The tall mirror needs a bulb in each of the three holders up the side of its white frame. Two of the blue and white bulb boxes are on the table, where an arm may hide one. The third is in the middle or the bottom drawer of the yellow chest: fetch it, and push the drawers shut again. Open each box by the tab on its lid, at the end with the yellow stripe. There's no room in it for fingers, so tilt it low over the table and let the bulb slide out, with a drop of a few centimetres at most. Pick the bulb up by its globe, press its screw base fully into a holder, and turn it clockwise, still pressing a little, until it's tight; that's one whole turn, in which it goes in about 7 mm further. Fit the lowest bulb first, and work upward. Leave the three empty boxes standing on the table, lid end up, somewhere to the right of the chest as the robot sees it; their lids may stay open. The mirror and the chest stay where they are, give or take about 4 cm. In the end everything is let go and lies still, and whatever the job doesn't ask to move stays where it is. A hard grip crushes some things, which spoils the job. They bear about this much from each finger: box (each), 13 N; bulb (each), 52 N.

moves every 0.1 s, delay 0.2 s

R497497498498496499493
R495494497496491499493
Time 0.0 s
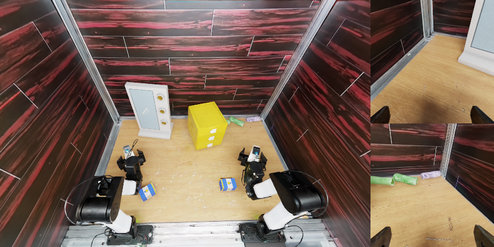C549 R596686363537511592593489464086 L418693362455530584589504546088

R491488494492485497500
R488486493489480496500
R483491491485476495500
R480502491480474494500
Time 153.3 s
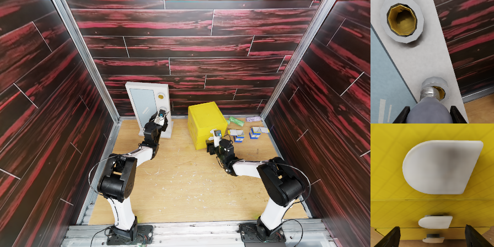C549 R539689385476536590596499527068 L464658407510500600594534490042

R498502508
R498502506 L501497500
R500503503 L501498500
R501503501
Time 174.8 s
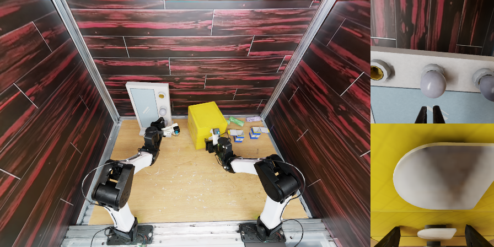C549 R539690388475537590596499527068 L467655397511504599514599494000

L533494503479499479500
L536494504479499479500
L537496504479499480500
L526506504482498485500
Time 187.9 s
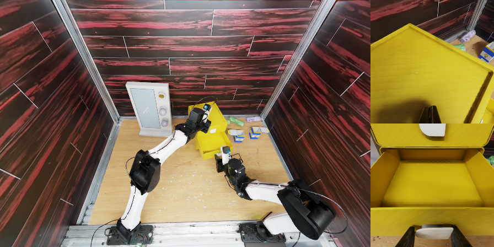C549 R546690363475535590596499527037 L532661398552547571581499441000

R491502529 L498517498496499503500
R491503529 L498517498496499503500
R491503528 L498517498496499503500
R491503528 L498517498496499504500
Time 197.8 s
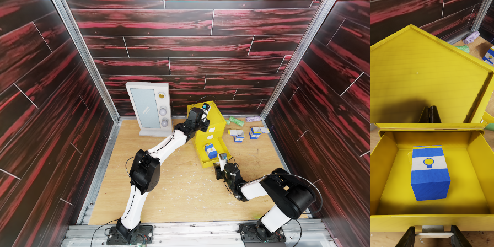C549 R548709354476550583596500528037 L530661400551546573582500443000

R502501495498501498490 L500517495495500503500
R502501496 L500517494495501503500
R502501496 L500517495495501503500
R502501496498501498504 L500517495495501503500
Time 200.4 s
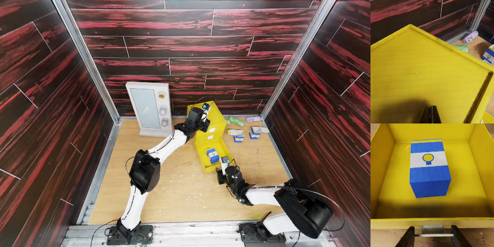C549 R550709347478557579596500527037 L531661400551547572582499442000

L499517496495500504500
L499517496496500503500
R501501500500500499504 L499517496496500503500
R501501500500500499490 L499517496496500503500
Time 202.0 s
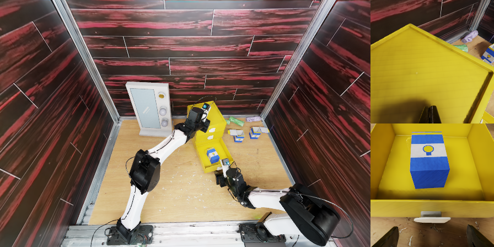C549 R552707342478558579596497529071 L531661400551547572582499442000

R498475499495500498500 L497488493496500503500
R495470512494500497500 L496476492496500503500
R492468526492500497500 L496462491
R493470531491499497500 L496450491
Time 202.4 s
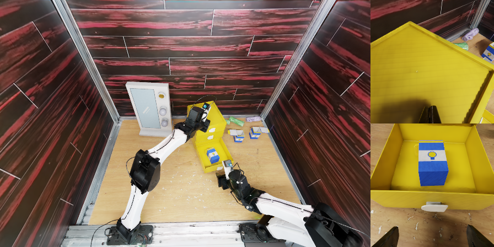C549 R550697341479559578595495530071 L530662399549553569582499442000

R493481534487498497500 L497438492503500497500
R491489533484496497500 L498425494507500495500
R492497520487496498500 L502425498511500492500
R494501507491496500500 L504425502515500489500
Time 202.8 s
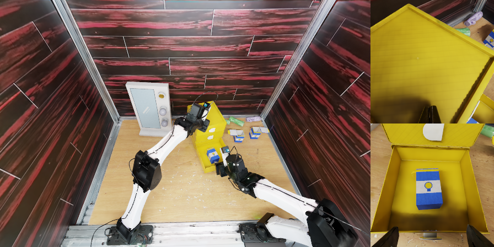C549 R549689353482567572596494529071 L527662395543566561582500443000

R497504497495496501500 L507426505517500487500
R497502499497497502500 L509424508519500486500
R496498502499498503500 L509424508519500486500
R497497503499499503500 L510424510520500485500
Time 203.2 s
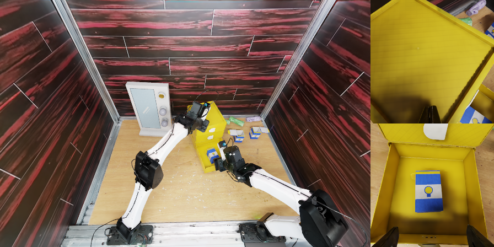C549 R548691353482571568595494532071 L526662393541569559582500443000

R497497503 L511427510520500485500
R494500511495499501500 L499430500519500486500
R491503518490498500500 L486433490517500487500
R492504517491498499500 L485442489515500489500
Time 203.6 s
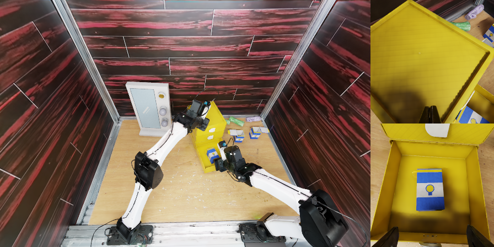C549 R548691354480572566595496532071 L526656394544565562582500443000

R494510510490498498500 L481457489513500490500
R496514503489497497500 L480476490511500492500
R495516505488497497500 L473493486508500495500
R496516506491498498500 L471491487509500494500
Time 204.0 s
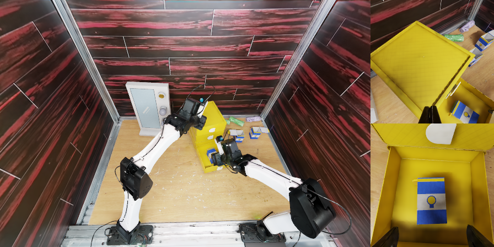C549 R545692359480578559594498534071 L519646385546560565582500443000

R497515505494499499500 L472484486511500492500
R497515505497499499500 L472481485512501491500
R498510504 L484478494512502491500
R498504505 L485481494512502492500
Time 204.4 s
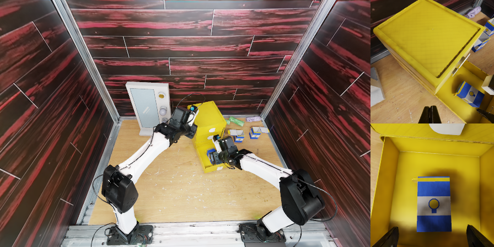C549 R544698361481583552594499535071 L507652376544562565583500445000

R498498505 L483486492511502493500
R498497505 L475494484509502494500
R498497505 L482487492509502494500
R498497505 L483484492510502493500
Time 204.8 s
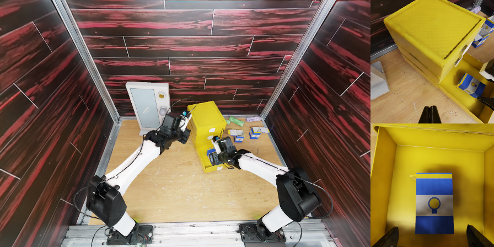C549 R544699361481584551593499536071 L498654370544561566583499445000

R498497504 L482488490510502493500
R499498503 L474497483509502494500
L483491490509502495500
L484488491510502494500
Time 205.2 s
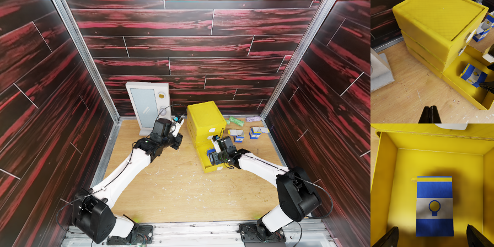C549 R544698362481583552593499536071 L489655363544560566584499446000

L483489489510503494500
L474497482508502495500
L483492489508502496500
L484491489508503496500
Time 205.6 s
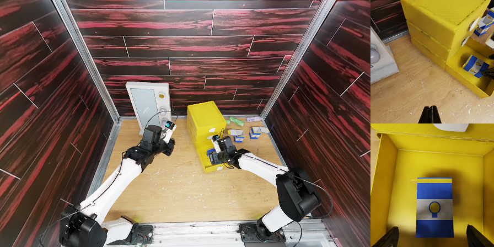C549 R544698362481583552593499536071 L480656356544558568585498447000

L481496486507504496500
L472503480506503497500
L482499485506503497500
L485498485506504497500
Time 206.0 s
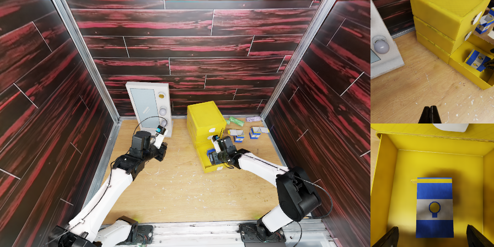C549 R544698362481583552593499536071 L472657351544557570585498448000

L482500483506505497500
L475504480505504498500
L483501484505504498500
L490499487505506498500
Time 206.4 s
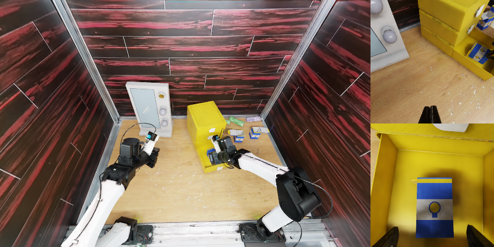C549 R544698362481583552593499536071 L463658344544556571586498449000

L492501489504506498500
L489502490504504498500
L492501491505504498500
L496500493505505499500
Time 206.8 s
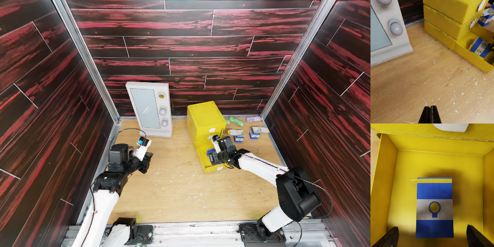C549 R544698362481583552593499536071 L457659339544555571586497448000

L498499495505505499500
L498499497505505499500
L497499498505504498500
L497499498505504498500
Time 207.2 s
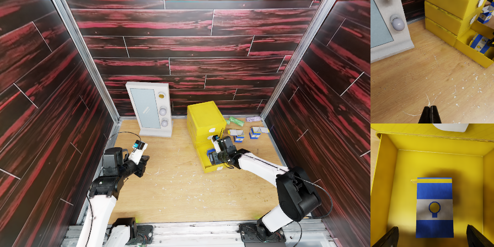C549 R544698362481583552593499536071 L455659337545555570585497448000

L498499498505504498500
L500498500505504499500
L502497502505504499500
L503497503505504499500
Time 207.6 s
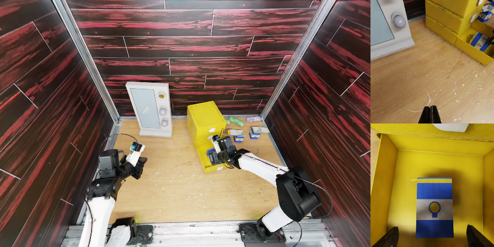C549 R544698362481583552593499536071 L453660335545555570585497447000

L503496504506503499500
L502496505506503499500
L502496505506502499500
L502495506506502499500
